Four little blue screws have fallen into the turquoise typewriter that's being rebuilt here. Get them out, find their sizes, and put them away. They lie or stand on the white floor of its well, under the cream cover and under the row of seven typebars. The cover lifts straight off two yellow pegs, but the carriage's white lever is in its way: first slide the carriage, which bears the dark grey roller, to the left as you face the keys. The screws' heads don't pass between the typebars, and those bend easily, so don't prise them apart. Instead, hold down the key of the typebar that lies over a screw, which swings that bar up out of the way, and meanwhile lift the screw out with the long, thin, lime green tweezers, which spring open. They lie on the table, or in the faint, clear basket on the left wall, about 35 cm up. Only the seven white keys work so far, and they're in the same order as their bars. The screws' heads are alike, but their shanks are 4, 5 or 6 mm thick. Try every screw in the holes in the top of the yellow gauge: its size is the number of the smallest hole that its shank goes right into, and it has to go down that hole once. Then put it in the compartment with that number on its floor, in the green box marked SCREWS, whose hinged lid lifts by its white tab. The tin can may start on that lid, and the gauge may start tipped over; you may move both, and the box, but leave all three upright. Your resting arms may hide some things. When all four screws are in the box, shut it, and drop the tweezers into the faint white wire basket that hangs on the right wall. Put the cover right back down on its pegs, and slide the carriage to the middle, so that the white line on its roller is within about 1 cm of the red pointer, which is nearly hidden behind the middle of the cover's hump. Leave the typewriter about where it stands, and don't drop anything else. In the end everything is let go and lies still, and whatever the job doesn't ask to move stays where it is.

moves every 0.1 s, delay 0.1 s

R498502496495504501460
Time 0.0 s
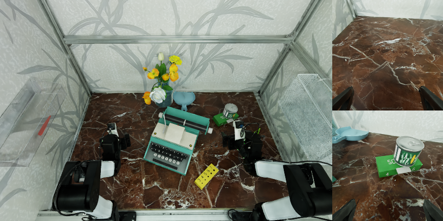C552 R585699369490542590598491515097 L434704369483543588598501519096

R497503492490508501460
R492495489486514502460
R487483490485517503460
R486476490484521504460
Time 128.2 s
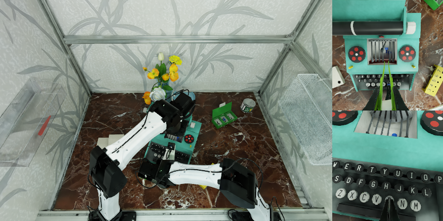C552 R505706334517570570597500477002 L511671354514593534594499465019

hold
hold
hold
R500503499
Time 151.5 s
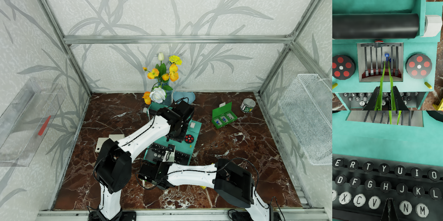C552 R505711335518569570597500476000 L512689358513594532593499464019

R501502499 L503510504
R501502499 L502507503
R501502499 L501505503
R501502499 L501503503
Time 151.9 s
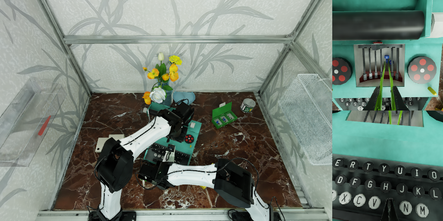C552 R505711335518569570597500476000 L512692359513594533593499464019

R501502499 L501502502
R501502499 L501502501
R501502499 L501502501
R501502499 L501502501
R501502499 L501502501
R501502499 L501502501
R501502499 L501502501
R501502499 L500502500
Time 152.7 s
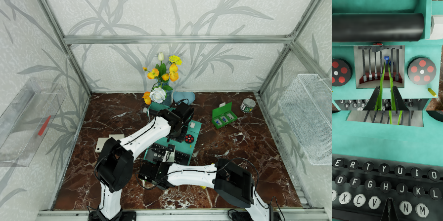C552 R505711335518569570597500476000 L513692360514593533593499464019

R501502499 L500502500
R501502499 L500502499
R501502499 L499502499
R501502499 L499502499
R501502499 L499502499500500500494
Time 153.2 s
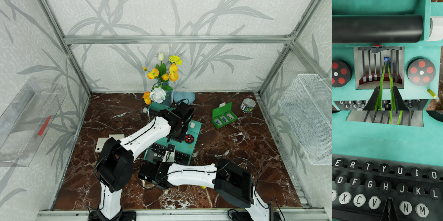C552 R505711335518569570597500476000 L513692360514593533593499464019

R501502499 L499502499500500500494
R501502499 L499502499
R501502499 L499502499
R501502499 L499502499
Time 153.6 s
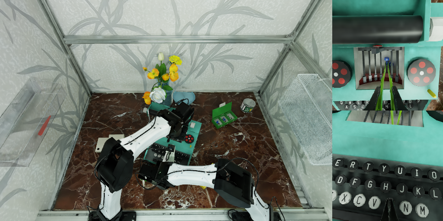C552 R505711335518569570597500476000 L513692360514593534593499464017

R501502499 L499502499499500500506
R501502499 L499502499
R501502499 L499502499
R501502499 L499502499
R501502499 L499502499
R501502499 L499502499
R501502499 L499502499
R501502499 L499502499
R501502499 L499502499
R501502499 L499502499
R501502499 L499502499
R501502499 L499502499
R501502499 L499502499
R501502499 L498500499
R501502499 L498498499501500501500
R501502499 L498494499
R501502499 L498490499502500500500
R501502499 L498487498503500500500
R501502499 L498483498504500500500
R501502499 L498478497503500500500
R501502499 L497473497503499500500
R501502499 L496468498503499500500
R501502499 L497462498504499500500
R501502499 L499458500505499499500
R501502499 L499458500505499499500
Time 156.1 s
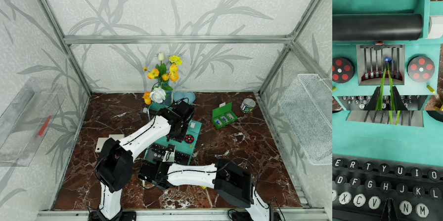C552 R505711335518569570597499476000 L512690359513594533593500464017

R501502499 L497454497504499499500
R501502499 L496450493504500499500
R501502499 L495441491505504496500
R501502499 L495434489507508493500
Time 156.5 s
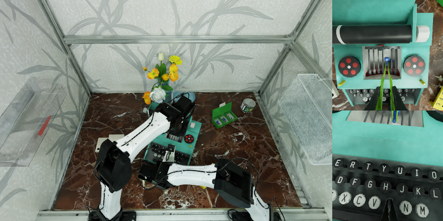C552 R505711335518569570597499476000 L512682360513593533593500464017

R501502499 L492429492513518487500
R501502499 L490424496519526481500
R502495499499500498500 L484425498525531479500
R504487499 L485429500529533479500
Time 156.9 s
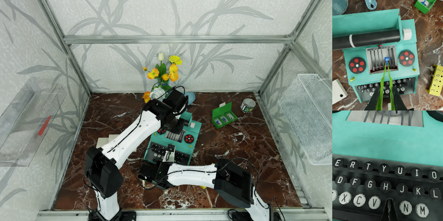C552 R505711335518569570597499476000 L509669358527589537587494451017

R502469500502497498500 L491433496533535481500
R500450501505495499500 L494434494537536483500
R498422498515487503500 L494433490541535486500
R494394497527480508500 L493431487544533487500
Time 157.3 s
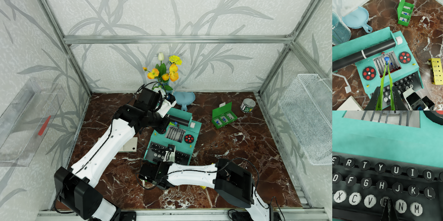C552 R506710333519569569598494479000 L501659358551574544569496428017

R493373495536475512500 L493431483546531489500
R491363497541474515500 L492433480548530491500
R491363498543475517500 L492436476549528494500
R494364497543475517500 L492438472551527496500
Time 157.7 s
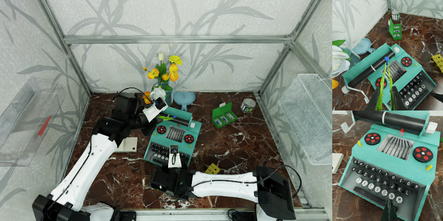C552 R508686328494554584600499508000 L495648355568553551549519415017

R495362494544476517500 L493442468552525499500
R497357491544475518500 L492444465552524500500
R501358489542477519500 L493449462553522502500
R506361486539476520500 L492453460553521504500
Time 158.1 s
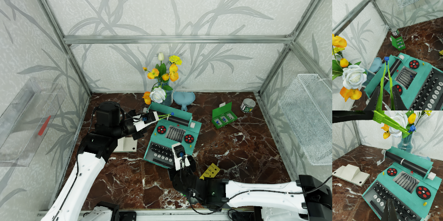C552 R506660325463523590592496539000 L490640348579531553532552421017

R505388496529484519531 L494458457553520506500
R505415505520492517531 L494461456553518507500
R505440510512499514521 L496467454552517509500
R505450509508501513500 L496472453551516510500
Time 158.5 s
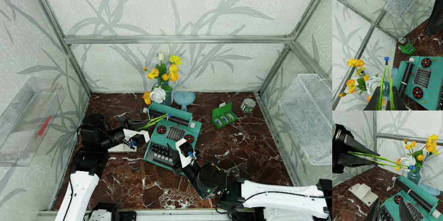C552 R504640324445501584583491554030 L486635339585514551518583447017

R508449505506502515500 L497476455547514510500
R511446503506502516500 L498480458544512510500
R513446502506503517500 L500483466534510508500
R513447502505503517500 L501484473526507506500
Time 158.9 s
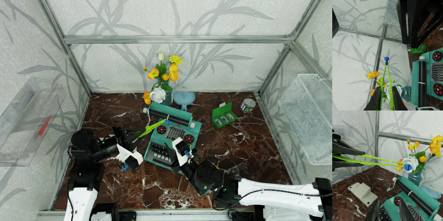C552 R502641325444501583582488556030 L483633330589503545507598481017

R514447503505503517500 L502484480517505503500
R514448503505503517500 L502486485511503502500
R514452502505503516500 L502487487508502501500
R512464500504503512500 L502487489507502501500
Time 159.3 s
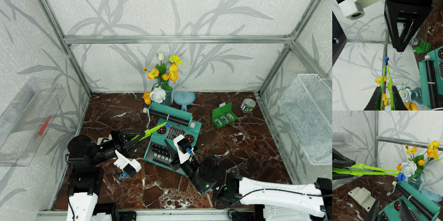C552 R503635326444496583583492555030 L483632326591500541503600494017

R508479500502502507500 L502487489506502500500
R504494500 L502487490505501500500
R501503500 L501489491504501500500
R500505500 L501491494
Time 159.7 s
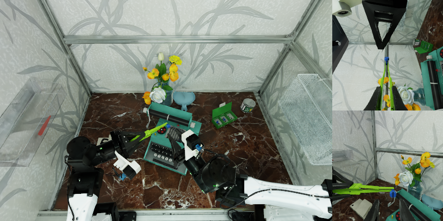C552 R505627326446488583584499554030 L483630325591499540502600498017

R499505500 L501493497
R499505500 L500495499
R499505500 L500496500
R499505500 L500498500
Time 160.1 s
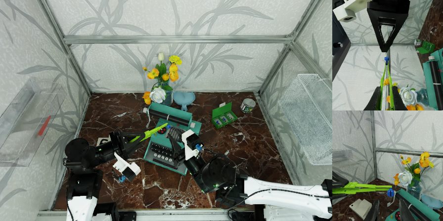C552 R505627326447488584584499553030 L483629323592498540502600500017

R499504500
R499504500
R499504500
R499503500
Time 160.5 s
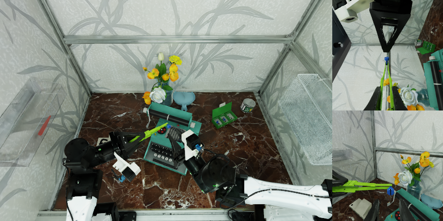C552 R505627326447488584584498553030 L483628323592498540503600500017

R499503500
R500502500
R500502500
R498502502
R497501505
R494501510
R492500515
R489498515
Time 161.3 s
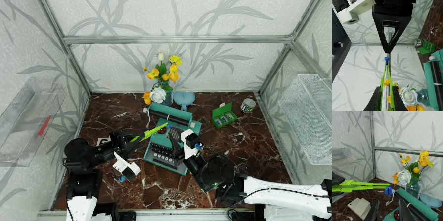C552 R505628328448490585585497552030 L483628323592498540503600500017

R488493513
R490491508501498503500
R491492506501498503500
R493493503500498503500
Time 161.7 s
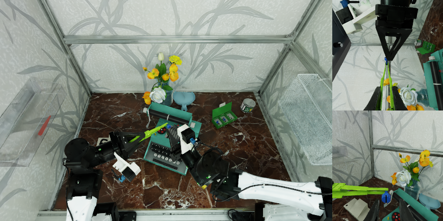C552 R504629332448491585586496552030 L483628323592498540503600500017

R494491502501498503500
R496490501501498504500
R496490501500498504500
R496491501500499504500
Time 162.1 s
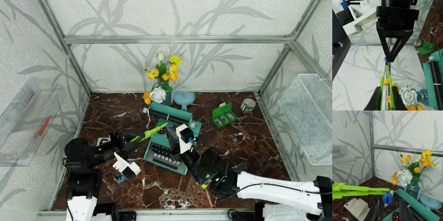C552 R503630332448491585585496552030 L483628323592498540503600500017

R496491501500499504500
R497493501
R498497501
R499498501
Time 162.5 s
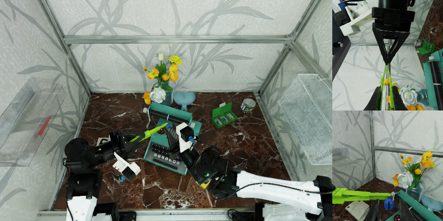C552 R502628332447490584585498553030 L483628323592498540503600500017

R499498500
R500498500
hold
hold
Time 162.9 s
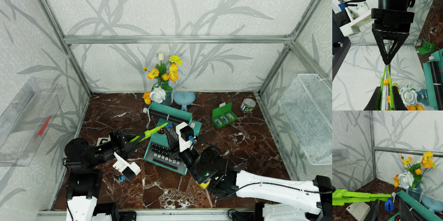C552 R502628332447489584585499553030 L483628323592498540503600500017

hold
hold
R500500500501500499476
R500500500500500499476
R500500500500500499489
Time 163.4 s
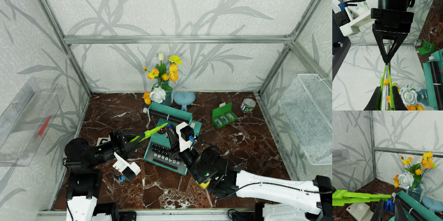C552 R502627332447489584585499553015 L483628323592498540503600500017

hold
hold
hold
hold
hold
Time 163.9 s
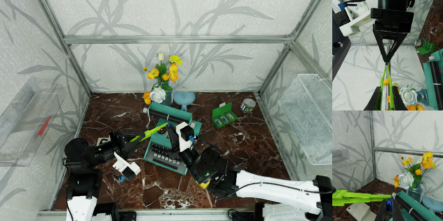C552 R502627332447489584585499553011 L483628323592498540503600500017

hold
hold
L500500500500500500514
hold
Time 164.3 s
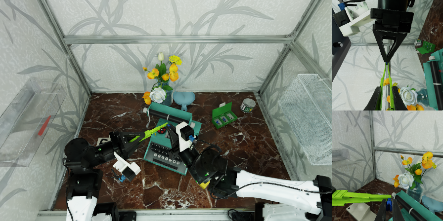C552 R502627333447489584585499553011 L483628323592498540503600500019

L500500500500500500496
L500500500500500500489
L500500500500500500494
hold
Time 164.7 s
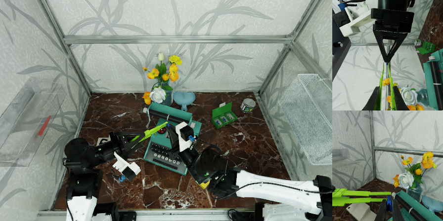C552 R502627333447490584585498553011 L483628323592498540503600500020

hold
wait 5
R503502496
R506503491499500499490
R514515485495500495490
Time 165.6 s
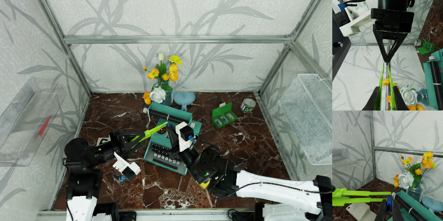C552 R502627332447490584585498553011 L483628323592498540503600500020

R522528480490499491504
R530551480480498483500 L500505507494493498500
R535569485472498477490 L501509514488486497500
R539582488467497472490 L505515519479478494500
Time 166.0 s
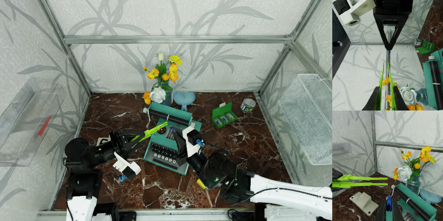C552 R509630327445500583583498555011 L484629324591498541503600498020

R540591487464496469504 L508519523472472493500
R542592486463496468500 L507522526468467491500
R542586484462496469500 L503524530466463491500
R543578482463496471490 L500526532465461491500
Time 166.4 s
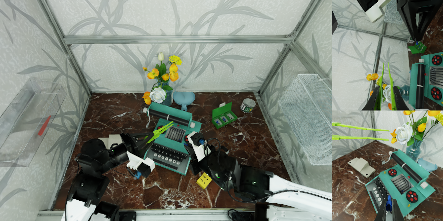C552 R520652325447541575580493560011 L491634326584506554510596474020

R543572481464496473490 L498526534465460491500
R543572480464495473504 L498526532465461491500
R542573479464495472500 L499524529466461491500
R542571479464494472490 L500522525467462490500
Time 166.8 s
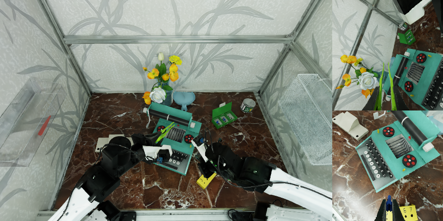C552 R533672323461575554577494563011 L497643333566527570525580445020

R541567478465493473490 L502520522468464490500
R539563481467494475504 L502522520468465490500
R537560482469494477500 L503520517469466490500
R526550485479495484490 L506521515469466490500
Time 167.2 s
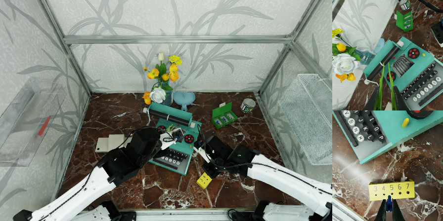C552 R545692320484596524575496566011 L501651340544550574548557433020

R516540488487497491490 L507524512468467490500
R510528488493497495504 L508525510467468491500
R508523489495498496500 L508526508467469492500
R507517490496499496500 L509525508467469492500
